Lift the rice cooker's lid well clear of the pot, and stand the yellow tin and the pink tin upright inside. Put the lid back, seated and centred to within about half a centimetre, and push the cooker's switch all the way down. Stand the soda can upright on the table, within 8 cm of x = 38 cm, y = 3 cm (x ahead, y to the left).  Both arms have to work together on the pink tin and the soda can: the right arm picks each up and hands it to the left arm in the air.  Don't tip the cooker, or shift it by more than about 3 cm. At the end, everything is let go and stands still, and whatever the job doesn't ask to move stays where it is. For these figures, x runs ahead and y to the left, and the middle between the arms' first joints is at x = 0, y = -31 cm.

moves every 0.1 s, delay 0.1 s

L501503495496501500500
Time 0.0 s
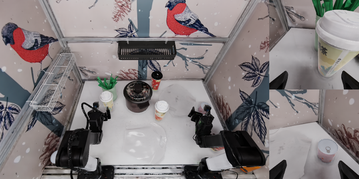C550 R615698368537522590592502462091 L442702373491533594599497510090

L502506490491502501500
L502499487491503501500
L502492486492504502500
L502488485491505502500
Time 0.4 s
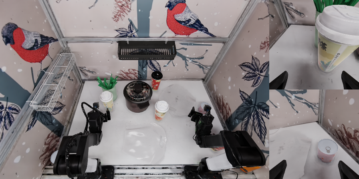C550 R615698368537522590592502462091 L442701370492538592600498509090

L501489484490505502500
L503484482488506501500
L504483480486507500500
L505469481487508500500
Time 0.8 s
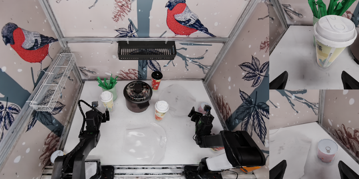C550 R615698368537522590592502462091 L443694366496542591600499505090

L505459482489508500500
L525460495490514501500
L545465508491520501500
L562481518488523502500
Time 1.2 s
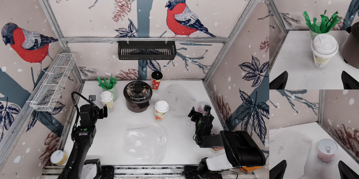C550 R615698368537522590592502462091 L446676365503545589600500497090

L569488523488523502500
L568495525488520503500
L566491526491517503500
L565491528492514503500
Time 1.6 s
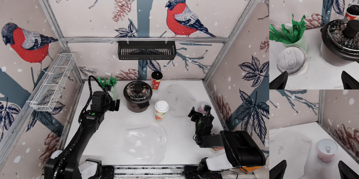C550 R615698368537522590592502462091 L469671374524555580596500472090

L563493529493511503500
L560494528494508503500
L556495527495505503500
L544495521497503502500
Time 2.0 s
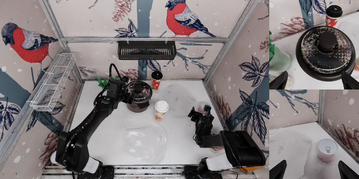C550 R615698368537522590592502462091 L492669384535561571590500456090

L532495517498501501500
L514498509
L505498505
L499499503
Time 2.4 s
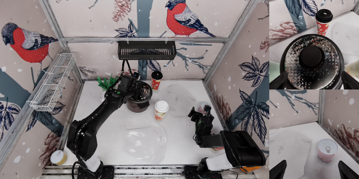C550 R615698368537522590592502462091 L504667388537562569588500452090

L499499502
L499498503
L499498503
L499498503
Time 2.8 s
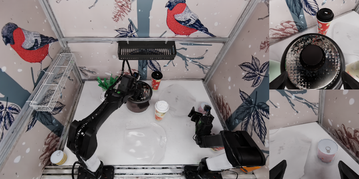C550 R615698368537522590592502462091 L504667388536563569588500453090

L500500502
hold
hold
hold
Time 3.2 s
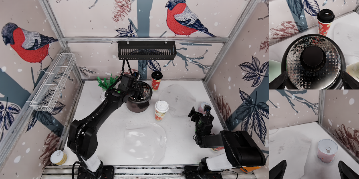C550 R615698368537522590592502462091 L504667389536563569589500454090

hold
hold
L503503507501500499489
L506506515502500499489
L509513522502500499494
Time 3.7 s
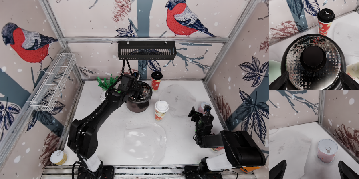C550 R615698368537522590592502462091 L504668389535563569589500454083

L510517527
L508516525
L507511522503499498500
L504505517503499498500
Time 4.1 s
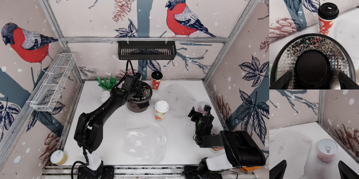C550 R615698368537522590592502462091 L507676395535565567589500454080

L503501515503499498500
L501498511503500498500
L500498508503500499500
L499497506
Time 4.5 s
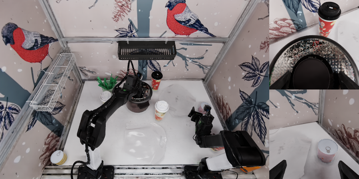C550 R615698368537522590592502462091 L509678398535565568589500454080

L499498505
L499497505
L498498505
L498498504
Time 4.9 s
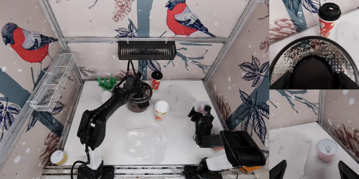C550 R615698368537522590592502462091 L509678398535564568589500454080

L499499503
hold
hold
hold
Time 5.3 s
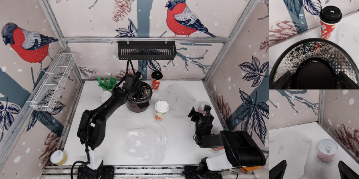C550 R615698368537522590592502462091 L508677400535563570589500455080

hold
L500502499
L500502499
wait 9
L500501499499500500460
L500501499499500500460
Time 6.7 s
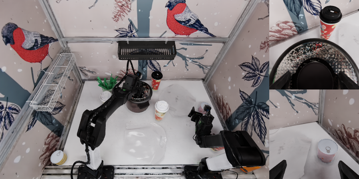C550 R615698368537522590592502462091 L508677400535563570589500455071

L500501499499500500460
L500501499499500500460
L500501499499499500460
L500501499499500500460
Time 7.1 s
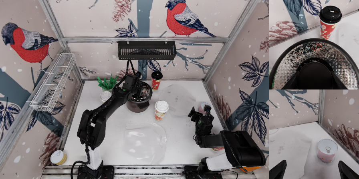C550 R615698368537522590592502462091 L508677400535563570589500455049

L499498497497500501490
L498494495495500502490
L495479489494500503490
L492466484494500503490
L490444479496500502490
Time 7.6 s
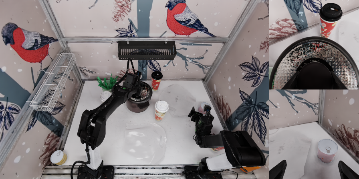C550 R615698368537522590592502462091 L507676398533567566589500455049

L489423476
L480412474505499497490
L470409471509498495490
L449432464508494496490
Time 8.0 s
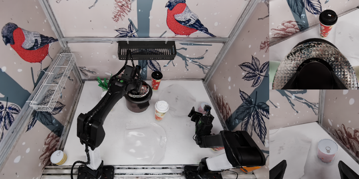C550 R615698368537522590592502462091 L504660394532570564589500455049

L435450463507491497490
L427472461505488498490
L427488461503487499490
L431497464503486499490
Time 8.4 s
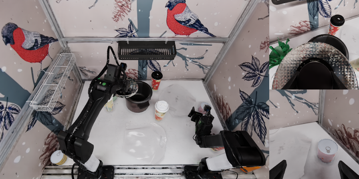C550 R615698368537522590592502462091 L483649383525567570594500467049

L433499465505484498490
L434500467507482498490
L435499469509480498490
L436499474512478499490
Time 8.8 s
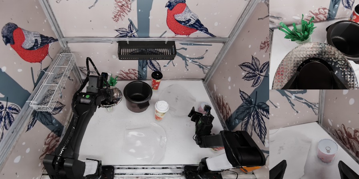C550 R615698368537522590592502462091 L459656370510571570599500486049

L436502477513477500490
L437508482513476501490
L438512486514476502490
L445518494516479503490
